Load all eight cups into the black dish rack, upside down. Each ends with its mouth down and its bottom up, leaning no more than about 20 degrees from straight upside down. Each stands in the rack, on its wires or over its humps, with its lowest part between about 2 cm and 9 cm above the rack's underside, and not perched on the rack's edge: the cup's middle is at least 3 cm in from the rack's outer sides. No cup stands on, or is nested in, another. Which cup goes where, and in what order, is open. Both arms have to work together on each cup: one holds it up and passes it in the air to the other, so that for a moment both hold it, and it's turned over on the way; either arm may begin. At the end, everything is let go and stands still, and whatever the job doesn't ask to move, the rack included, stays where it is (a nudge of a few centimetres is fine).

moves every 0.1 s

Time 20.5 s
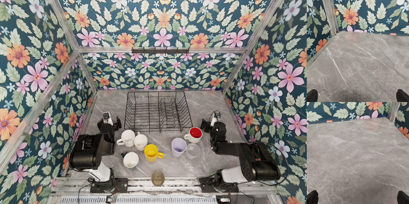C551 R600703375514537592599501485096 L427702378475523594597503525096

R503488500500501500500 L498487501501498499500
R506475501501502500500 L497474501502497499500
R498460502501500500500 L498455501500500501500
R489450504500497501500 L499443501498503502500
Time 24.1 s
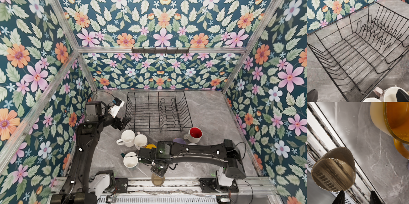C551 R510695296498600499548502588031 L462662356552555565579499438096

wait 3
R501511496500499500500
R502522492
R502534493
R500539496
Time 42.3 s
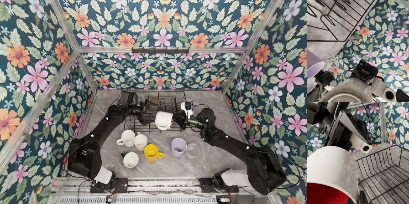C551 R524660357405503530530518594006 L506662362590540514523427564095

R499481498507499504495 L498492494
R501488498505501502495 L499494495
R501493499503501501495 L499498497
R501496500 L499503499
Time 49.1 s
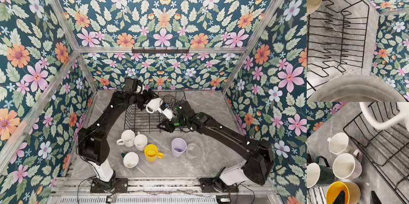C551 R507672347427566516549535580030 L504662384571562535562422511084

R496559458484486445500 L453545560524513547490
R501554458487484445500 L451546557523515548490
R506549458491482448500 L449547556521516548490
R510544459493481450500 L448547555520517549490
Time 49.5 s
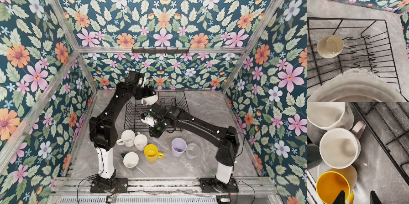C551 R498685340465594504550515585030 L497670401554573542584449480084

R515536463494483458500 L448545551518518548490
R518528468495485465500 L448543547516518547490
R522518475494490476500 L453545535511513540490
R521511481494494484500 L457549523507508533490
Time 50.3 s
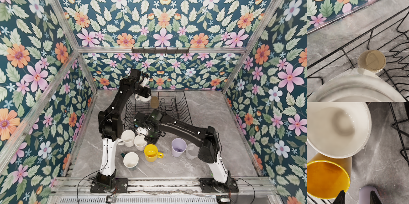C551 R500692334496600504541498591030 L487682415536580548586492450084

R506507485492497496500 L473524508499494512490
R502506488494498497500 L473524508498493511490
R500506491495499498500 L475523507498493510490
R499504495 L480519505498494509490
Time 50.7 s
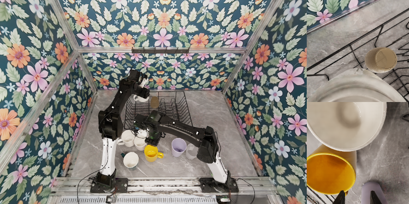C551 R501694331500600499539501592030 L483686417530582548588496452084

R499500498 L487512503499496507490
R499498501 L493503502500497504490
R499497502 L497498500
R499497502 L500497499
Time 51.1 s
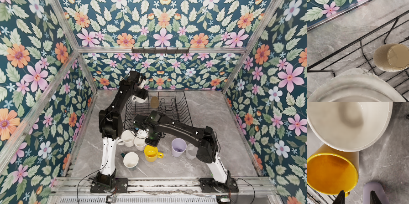C551 R501694331500600497539502592030 L480689417524584548589500455084

R500498502 L501497499
L502497499
L502497498
L502497498
L502497499
L501497499
L501497499
L501497499
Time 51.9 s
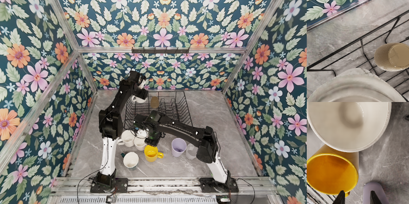C551 R501693331500600498539502592030 L480689417524584548589500455084

L501497500
L501496500
L500497500
L501497500
L501496500
R497509500501496501500 L502507505505501498490
R493518501501493501500 L502519509508501497490
R495526501501494501500 L501532507506501498490
R495527502501498502500 L501533505505501499490
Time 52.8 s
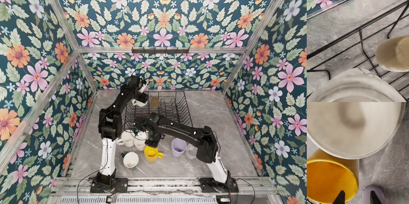C551 R501699330501600497536503593030 L480700416525585546589499455084

R495527502 L502521509507501498490
R494522503502500503500 L502515510508501498490
R492512504502500504500 L502509509507500498490
R493505503502500504500 L501506508506500499490
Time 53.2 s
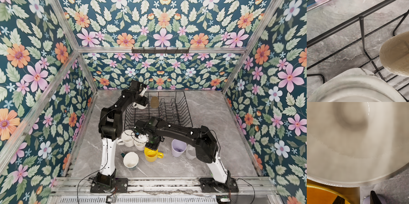C551 R501706330502600496536503593030 L480707417525584548589499455084

R494500503502500503470 L501502506505500499490
R496499502501500502470 L501502505504500499490
R498499501501500501489 L500503503
R498498500500500501495 L500504501
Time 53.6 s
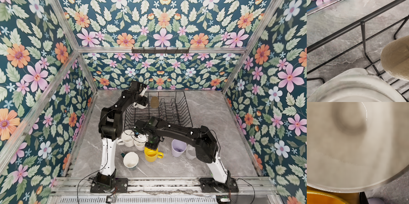C551 R500707331500600498536502593006 L481708418526582551589500455084

R500488495499499502495 L500504501
R502478490498499503495 L499504500
R510465484497496514495 L499502500502500500514
R517451478495492524495 L499502500501500500512
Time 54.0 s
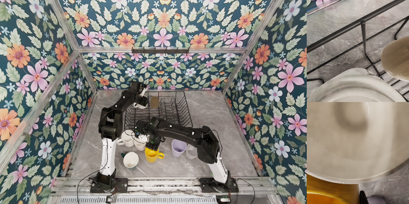C551 R503705329498600496534504594006 L481708419526582552589500455089

R518437479498489537495 L499490500501500500511
R508429487503487547495 L498480497
R495433500510487552495 L497466500500501503500
R485438507515486553495 L496455502501502505500
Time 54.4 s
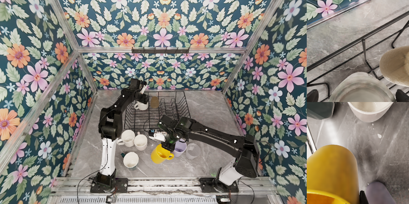C551 R514687324462593498524512596006 L482700422527579555589501455095

R479442518521486551495 L498457488496499499500
R476440526526486550495 L499469471488497493500
R478436533533487548495 L501485450478493485500
R481430536538487547495 L504488442473490477500
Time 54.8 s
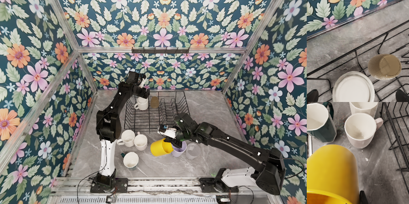C551 R516679331431572511515499599006 L484684417534577554590491457095

R487426537544487544495 L506485437470487473500
R492422537548487541495 L506486434467486471500
R496419535553488536495 L508487434464486470500
R500417533556489533495 L509490433462486470500
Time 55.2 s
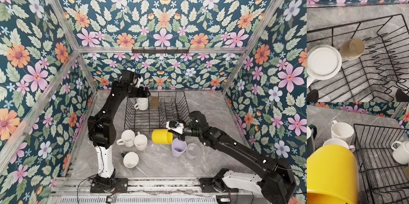C551 R519670342415544527514469594006 L487672400551575542586457473095

R503416528557490528495 L510491433460486471500
R506417523557492524495 L510490433458486472500
R505423515551493520495 L511488434457486473500
R504431509545494516495 L510487434456487473500
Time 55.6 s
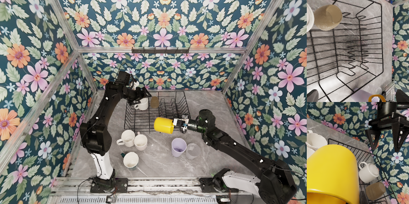C551 R523659351409518537518437576006 L491662383567569526571430501095

R500444502534494512495 L510487435455487475500
R498455499525495510495 L510485436454488475500
R497465497518496508495 L511484437453490477500
R498470498514497507495 L511483438451491477500
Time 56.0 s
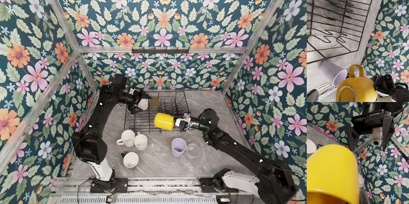C551 R523653351407509536518427566006 L494652367581557512551421534095

R498473499511498506495 L511485442452493479500
R499474499511498506495 L511486445452495481500
R499475500510499506495 L510490455458497485500
R499477500509499506495 L510494464464499489500
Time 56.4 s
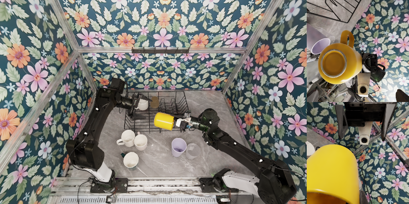C551 R523650351406505534519425563006 L497643354590543500534429562095

R500480501507500505495 L506501475473500493500
R500485501505500504495 L504506483479501496500
R500489501503500502495 L502509488484501498500
R500493501 L501510490487501499500
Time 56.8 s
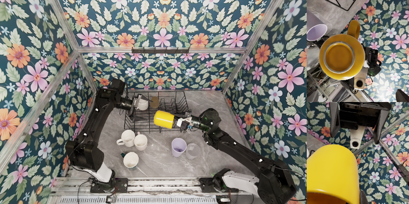C551 R523647350406501534521422559006 L498641352592539495531434569095

R500496501 L500511491488500500500
R500496501 L500511492489500500500
R500497501 L500510493490500501500
L500505495494501500500
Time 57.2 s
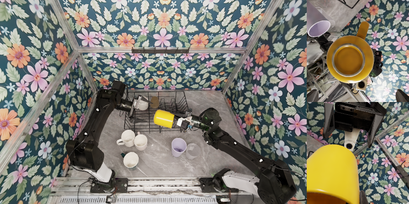C551 R523646350406500534521421558006 L498643350592538493531440574095

L501503498496501500500
R500503501 L501503500
R500503501 L500503502
R500503500 L500503503
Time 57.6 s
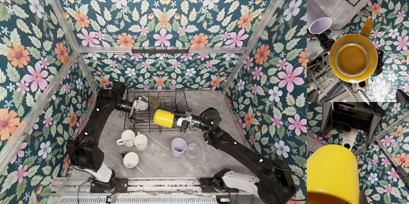C551 R523645351406500534521421558006 L498643349592538491531442576095

R500503500 L500502503
R500503500 L500500503
R500502500 L500499502
L500498501
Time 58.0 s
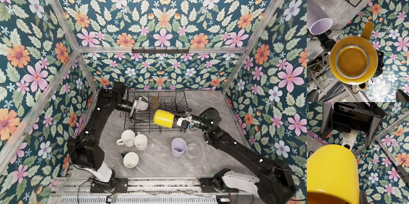C551 R523646351406500534521422559006 L498644350592538490531443576095

L500498501
L500498501
hold
hold
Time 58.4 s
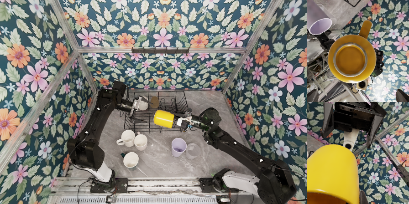C551 R523646351406501534521422559006 L498644350592538491531442575095

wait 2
L508504494500497499500
L517508489500495497500
L526511485499495497500
L531507491501494496500
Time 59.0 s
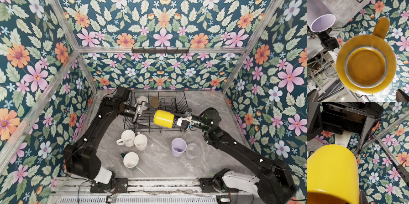C551 R523646351406501534521422559006 L504648344593535489530444577095

L533505504503494498500
L533508512502494499500
L525512520502494500500
L516519524502494500500
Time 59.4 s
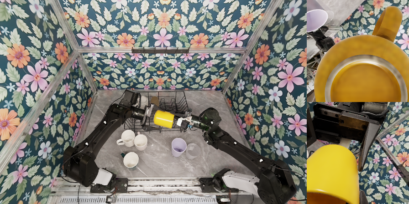C551 R523646351406501534521422559006 L514650343594533490529442576095

L507519522501494501500
L503514516500494502500
L500506510501495501500
L500503506501496501500
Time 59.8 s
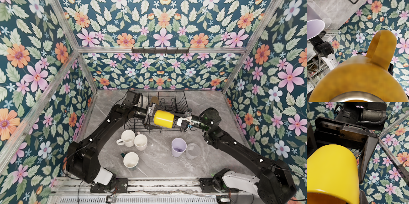C551 R523646351406501534521422559006 L515653347594534492528442576095

L499504505501497501460
L499505504500497501460
L499504503500497501460
L499504503500498501460
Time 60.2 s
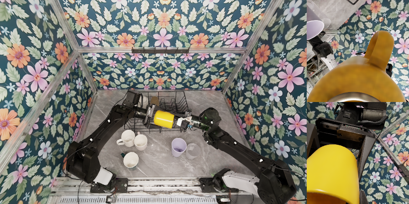C551 R523647351406502534520423560006 L515654347594533492527442577082

R500498500 L499502502501498501460
R500497500 L499501502
R500497500 L499501502
R500497500 L499501502
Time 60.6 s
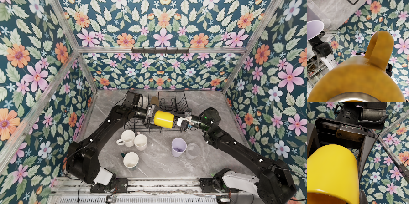C551 R523647351406502534520423560006 L515654347594533493526442577082

R501497500 L499501502
R501497500 L499501502
R501497500 L499501502
R500498500 L499501502
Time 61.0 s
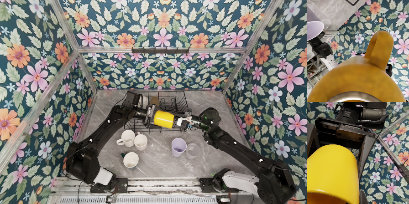C551 R523647351406501534520422560006 L515654347594533493526441577082

R500498500 L499501502
R500498500 L499501502
R501498500 L499501502
R501498500 L499501502
R500498500 L499501502
L499501502
L499501502
L499501502
L499502501
L499501501
L499501501
L499501501
L499502501
L499501501
L499502501
L499502501
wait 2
R501499500500500501525
R501499500500500501525
R500501499500500500518
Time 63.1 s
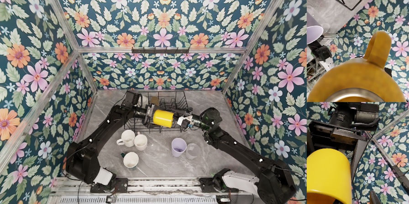C551 R523644351407497536524421556030 L514654349594535496525441577082

R499509498497499498500 L503499495
R499510498496499498500 L503498495498503499490
R499510498496499498500 L503499495498503499490
R511508494498498498500 L503499495498503499490
R522506491500498498500 L503498495
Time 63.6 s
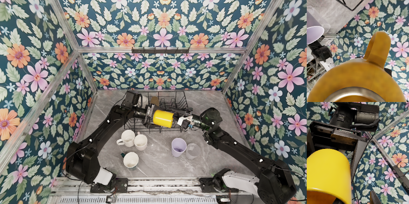C551 R525644351406497535523421556030 L514655349593536496525442577082

R534508486497499498500 L489497499498502498490
R539510484492500498500 L476495503498502497490
R530522489479505497500 L475497514507501502490
R516548494463506495500 L485492521520503504490
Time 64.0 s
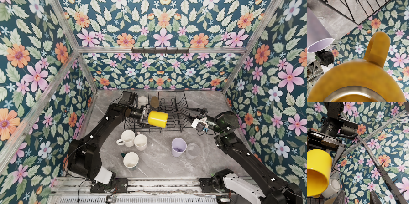C551 R537635345408491538529418550030 L507662354590543499525448581082

R509573500447509494500 L497487527533508510490
R513585504439514493500 L500488532540511514490
R518587502437519493500 L499492537542514519490
R522588498437521492500 L499497538542517522490
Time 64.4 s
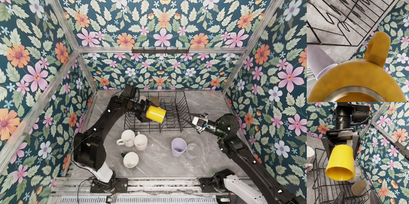C551 R541645345413507548536444574030 L505665364580559508543433561082

R524587495437523490500 L499499537540520524490
R526585492438524489500 L500499537540522526490
R528580487440525487500 L499498537538524527490
R530577482442525485500 L499497537537525527490
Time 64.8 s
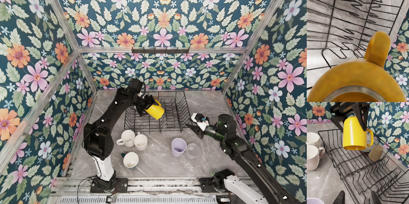C551 R547659345425535556552480583030 L503672375561578516573437528082

R532576477442525483500 L498497538535526528490
R534575473443525481500 L498498538534527528490
R536573468444525478500 L498498539532528529490
R538571463445524476500 L499498540530529530490
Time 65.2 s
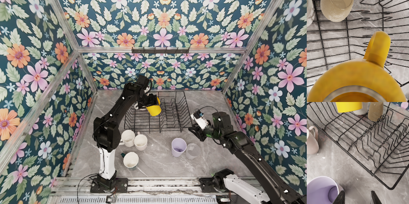C551 R554672344443565550570507571030 L500679385539589524592462493082

R540567459446523472500 L499497540527528530490
R542561455448521470500 L499495538525528529490
R541554453451518469500 L499499529520522522490
R541548452454516468500 L500503521516517515490
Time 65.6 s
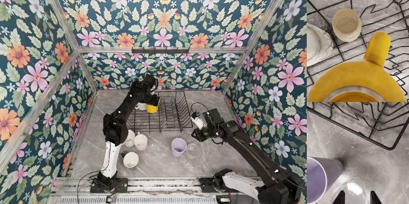C551 R561685340467590529586515549030 L498685393519593531594493466082

R537538454460512471500 L502498514512510507490
R533529456466508474500 L506492513510506502490
R527520461474504480500 L510483513510504497490
R522513465479501485500 L512481514510503495490
